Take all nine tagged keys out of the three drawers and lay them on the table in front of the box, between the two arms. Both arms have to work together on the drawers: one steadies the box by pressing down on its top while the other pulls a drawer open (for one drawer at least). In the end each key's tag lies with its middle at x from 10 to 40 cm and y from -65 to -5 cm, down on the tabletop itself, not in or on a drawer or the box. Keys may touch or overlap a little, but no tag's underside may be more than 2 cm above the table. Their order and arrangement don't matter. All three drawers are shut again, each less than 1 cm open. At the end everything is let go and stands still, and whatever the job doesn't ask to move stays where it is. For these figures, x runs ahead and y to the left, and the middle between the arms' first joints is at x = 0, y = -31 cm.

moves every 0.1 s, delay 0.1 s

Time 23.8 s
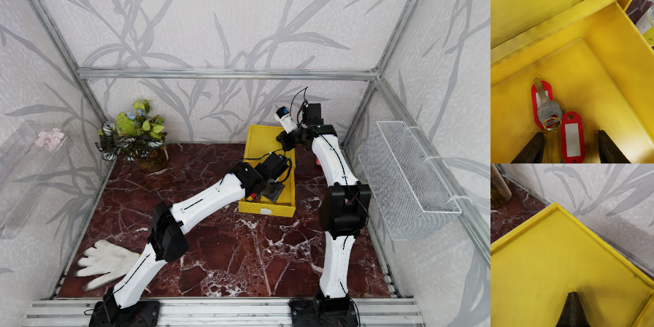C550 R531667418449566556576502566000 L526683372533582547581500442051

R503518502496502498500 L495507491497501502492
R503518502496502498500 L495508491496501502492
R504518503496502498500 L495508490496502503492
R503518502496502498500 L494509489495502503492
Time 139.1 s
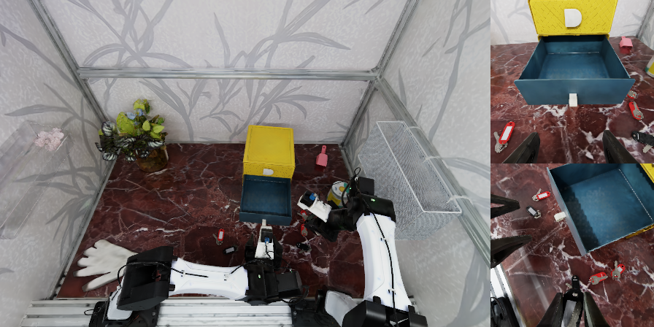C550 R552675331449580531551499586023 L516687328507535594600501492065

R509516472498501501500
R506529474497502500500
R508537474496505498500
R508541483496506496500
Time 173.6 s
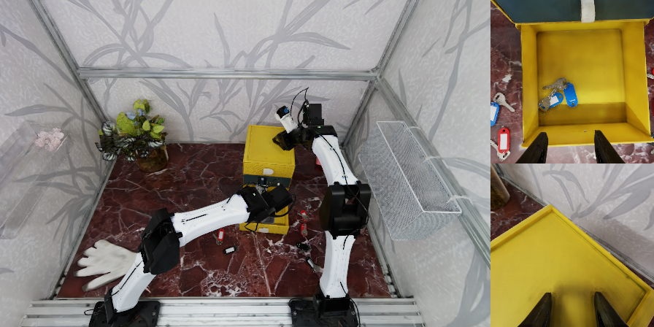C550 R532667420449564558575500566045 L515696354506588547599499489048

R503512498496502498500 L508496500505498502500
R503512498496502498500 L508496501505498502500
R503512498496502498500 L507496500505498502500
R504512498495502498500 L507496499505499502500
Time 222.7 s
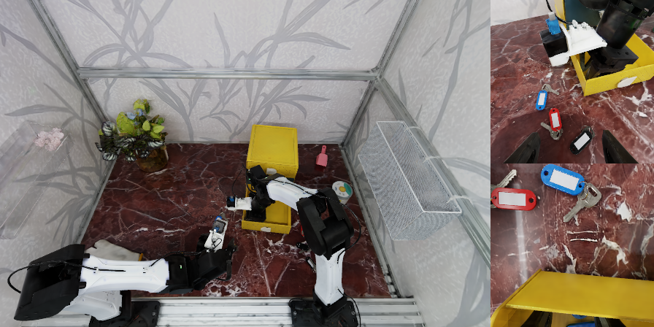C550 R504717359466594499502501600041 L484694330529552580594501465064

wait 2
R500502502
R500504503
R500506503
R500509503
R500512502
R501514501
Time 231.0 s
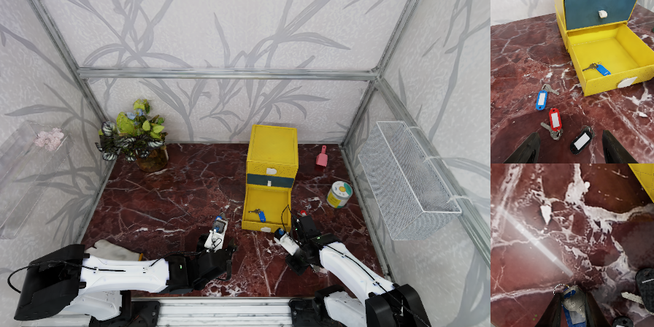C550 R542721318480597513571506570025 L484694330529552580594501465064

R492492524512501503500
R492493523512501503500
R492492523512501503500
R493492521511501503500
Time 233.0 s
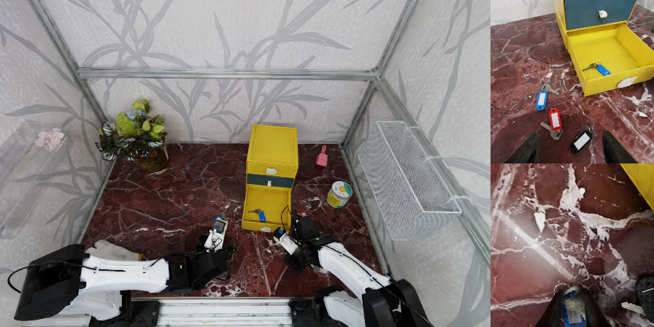C550 R542722319479597515572505569025 L484694330529552580594501465064

hold
hold
R499498501501500500525
R499497501501500500525
R501489503502500499515
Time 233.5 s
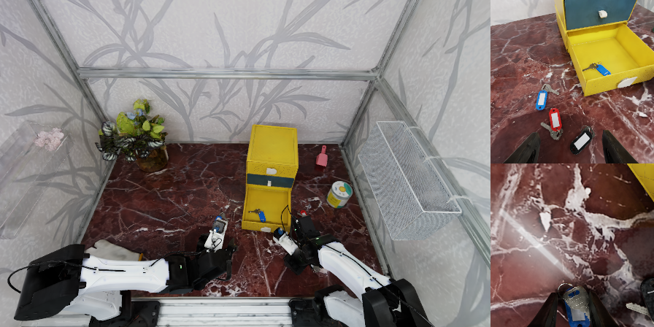C550 R540722317476596511570510570048 L484694330529552580594501465064

R505482507505501497500
R505471508505501497500
R504462508505501498500
R498443517510505501500
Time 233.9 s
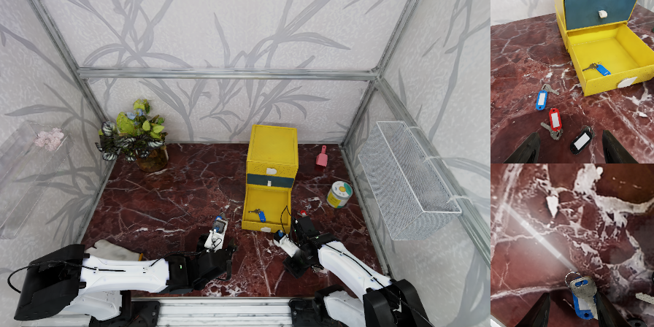C550 R542720314480598506571510569048 L484694330529552580594501465064

R495430522514509502500
R493424522514513503500
R493424519513516503500
R488439524512518503500
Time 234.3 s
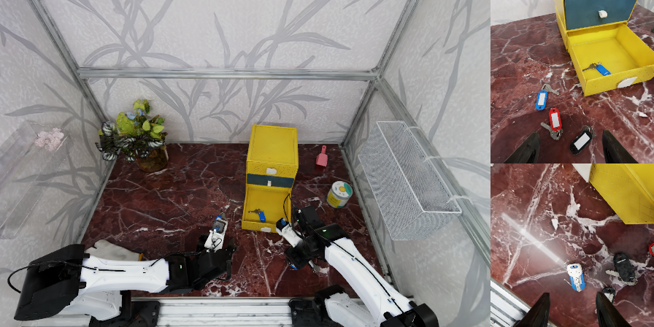C550 R541701320481597516577505563048 L484694330529552580594501465064

R483453531513520503500
R482465533513520503500
R478473540515520504500
R474474549518521506500
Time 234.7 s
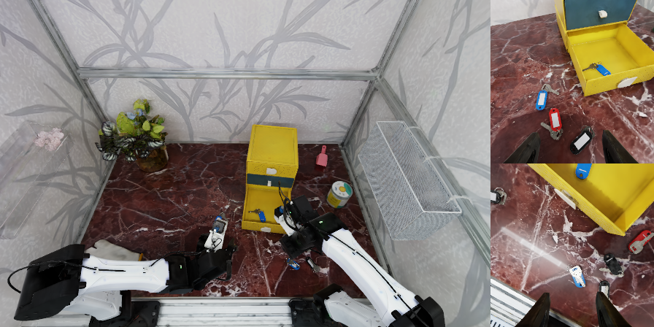C550 R537696324486597519586502551048 L484694330529552580594501465064

R469474557521521507500
R468474562522521508500
R470473561523520509500
R473471557523518510500
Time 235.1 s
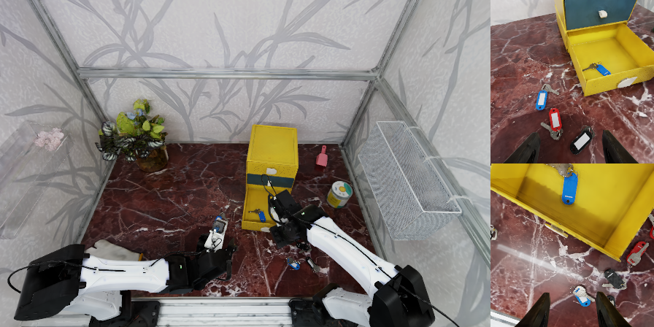C550 R530699335493596526593497536048 L484694330529552580594501465064

R475469551522515510500
R480469546520512509500
R484470542519509509500
R487471538518508508500
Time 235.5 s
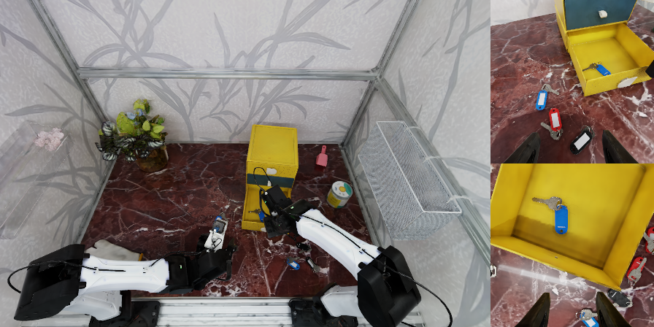C550 R527700343495594533597496525048 L484694330529552580594501465064

R488470535517506508500
R489470533516506508500
R489470533516505508500
R490470534516506507500
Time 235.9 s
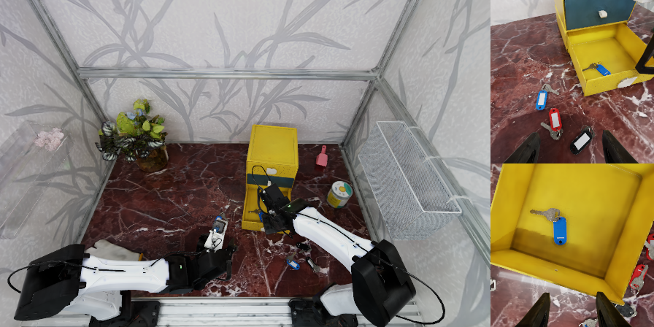C550 R527701346496593536597496522048 L484694330529552580594501465064

R490470534516506507500
R491468531516505507500
R491467528515504507500
R491466526515503507500
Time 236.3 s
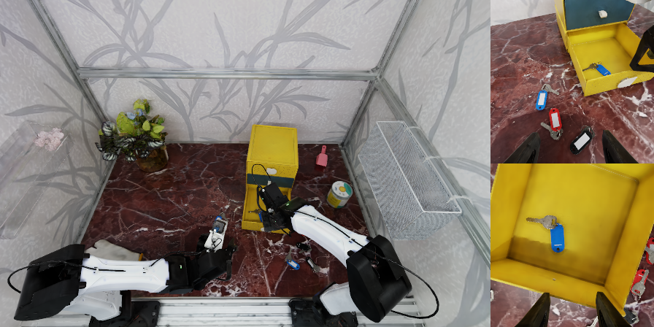C550 R527702348497593537598495520048 L484694330529552580594501465064

R491466525514503507500
R491467524514503507500
R491467524514503507500
R491470521513502506500
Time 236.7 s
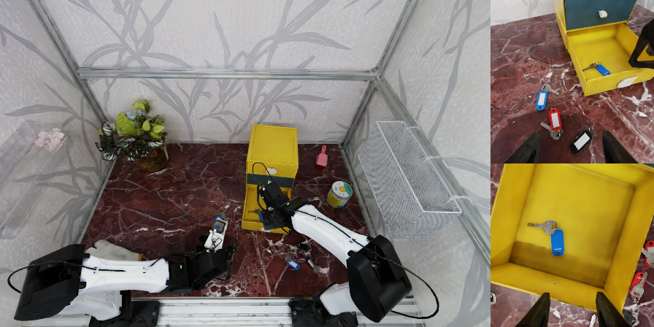C550 R526700351495591541598497518048 L484694330529552580594501465064

R495477513509501505500
R498486507506501503500
R500494502
hold
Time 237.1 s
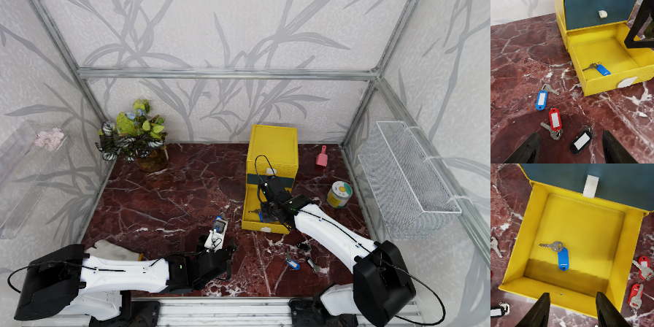C550 R524694355492587549599499517048 L484694330529552580594501465064

R500502498
R500502498
R500502498
R500502498
R500502498
R500502498
R500502498
R500502499
R500502499
R495513504491498498500
R489525510484496496500
R484536515478494495500
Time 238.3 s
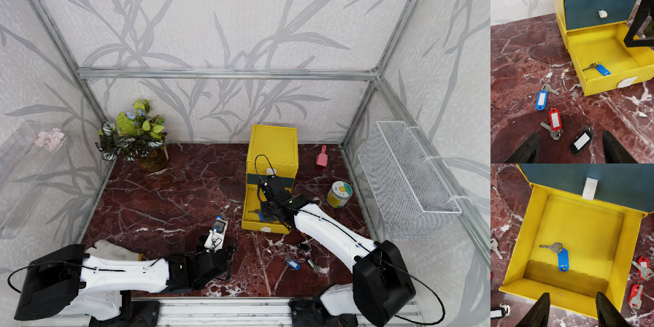C550 R523695357493589545599499517048 L484694330529552580594501465064

R485540512477493495500
R489534505480493497500
R493528500485494498500
R496524498489495499500
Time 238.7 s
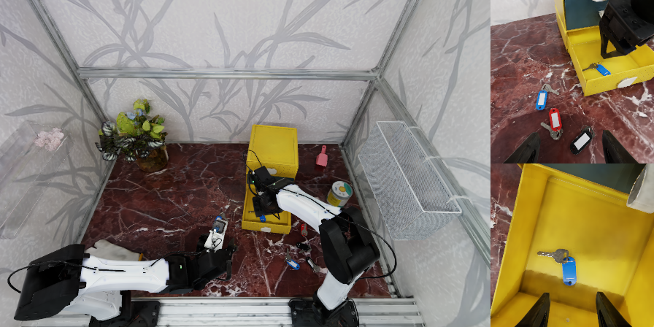C550 R519706362496596529598498521048 L484694330529552580594501465064

R498522498492496499500
R499520499493497499500
R498518500494497500500
R497516501495497500500
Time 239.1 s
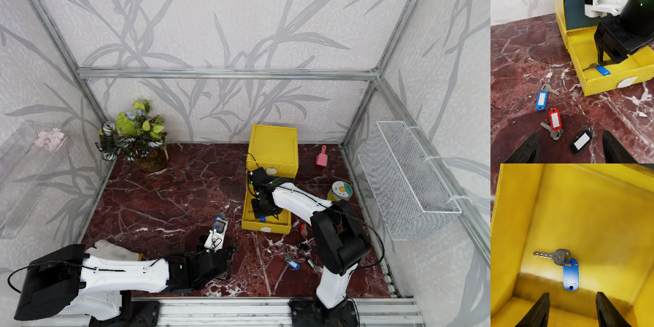C550 R519710361497597524597498522048 L484694330529552580594501465064

R497515502496498501500
R497514503497498501500
R497514503497498500500
R498514502496498500500
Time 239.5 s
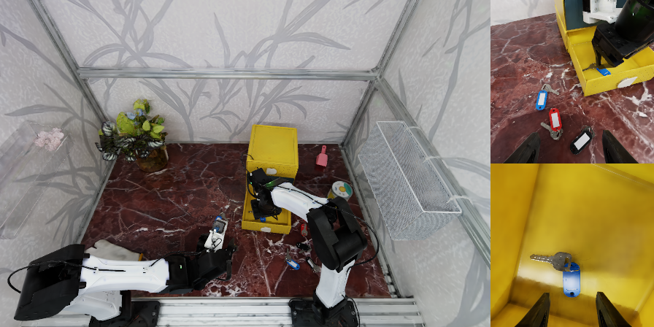C550 R518713362496597522597499523048 L484694330529552580594501465064

R499512500496498500500
R499509500497498500500
R498506501497498500500
R498506500497498500500
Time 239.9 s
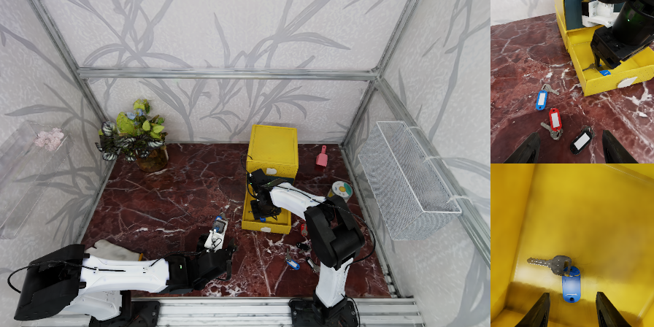C550 R518715362497598522597498523048 L484694330529552580594501465064

R499506500497498500500
R499507499497498500500
R500506498497498500500
R500504499
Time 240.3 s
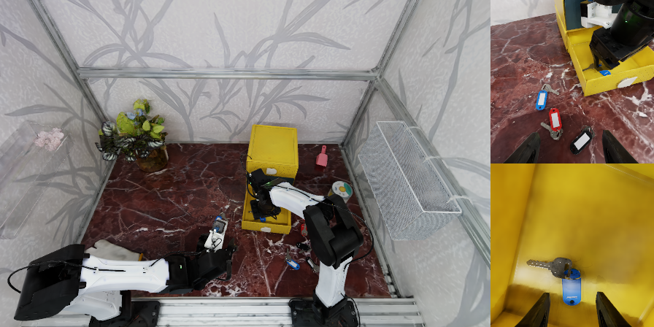C550 R518716362497598520597498524048 L484694330529552580594501465064

hold
hold
hold
R501500498
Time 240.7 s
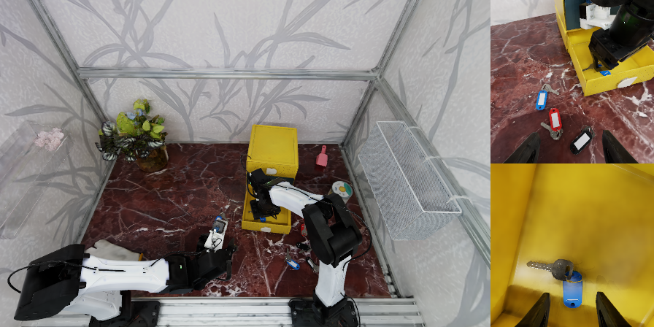C550 R518716363496598520597499525048 L484694330529552580594501465064

R501500498
hold
hold
hold
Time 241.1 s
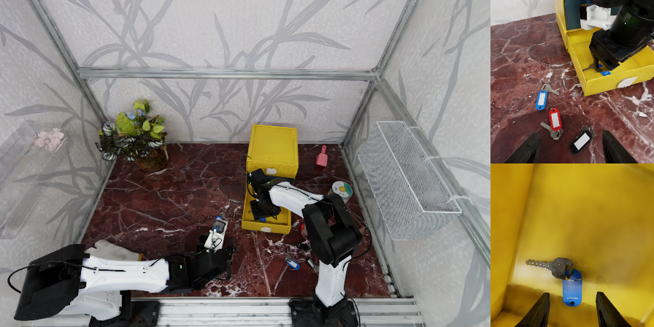C550 R518716362496598519597499525048 L484694330529552580594501465064

hold
R500505501500500500495
R499509503500500500495
R499514503500500500494
R499516503501500500494
R499512502501500501494
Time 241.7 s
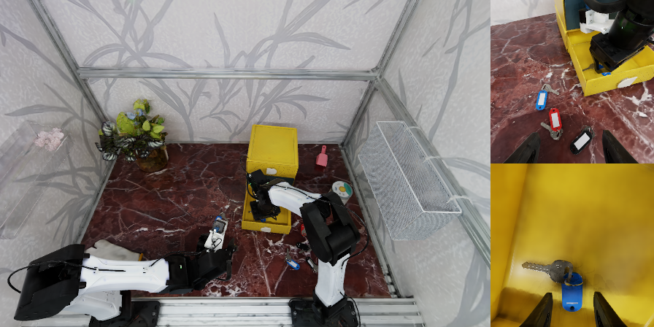C550 R518719363497598518597499525040 L484694330529552580594501465064

R500509500501500501494
R501508498501500500494
R501509497500500500494
R502508497500500500494
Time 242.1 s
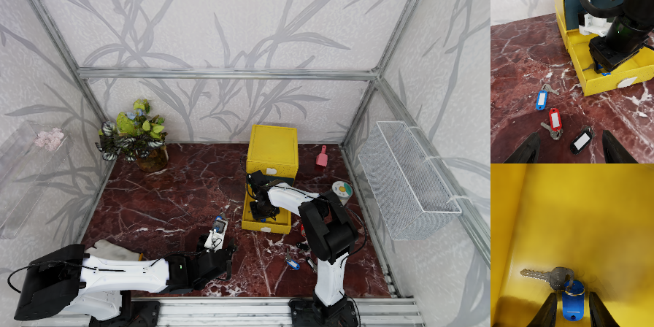C550 R518720363496598519597499525032 L484694330529552580594501465064

R501506497500500500494
R501506497500500500494
R501506497500500500494
R501505497500500500494
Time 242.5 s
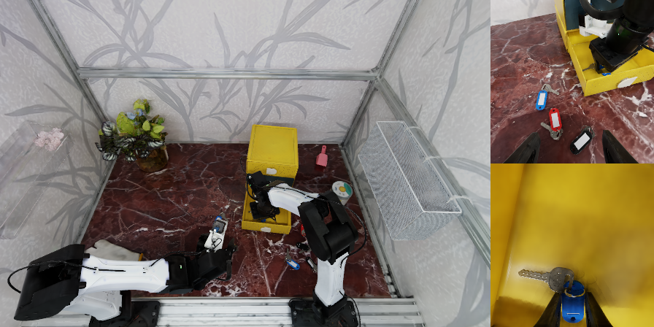C550 R518721363496598520597499525024 L484694330529552580594501465064

R502503497499500500494
R501495495498500499494
R501487495498500499494
R499466492500501499495
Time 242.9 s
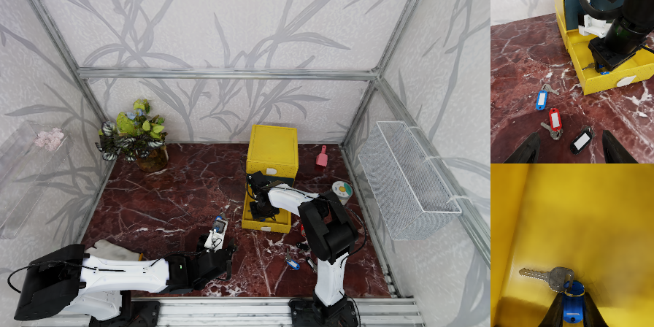C550 R517721363495598520597500525021 L484694330529552580594501465064

R495446491503501500507
R498431498512503502500
R500424507521505505500
R505430511526506505500
